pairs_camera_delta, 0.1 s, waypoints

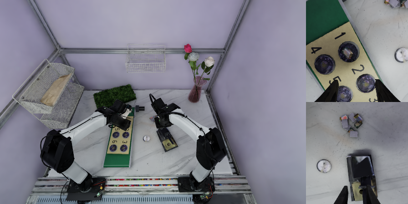R 60 145 868, -4 40 91, 97 -21 14, 27. L -184 145 886, 16 35 92, 87 38 -30, 56. Camera 897, 0 -63 -77

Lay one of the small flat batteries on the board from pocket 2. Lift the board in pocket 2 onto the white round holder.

R: position x=-26 y=-22 z=+41 rotation rx=+0.9 ry=-3.1 rz=-0.7 | L: position x=+1 y=+17 z=-19 rotation rx=+1.5 ry=+2.5 rz=+1.3 grip=+1
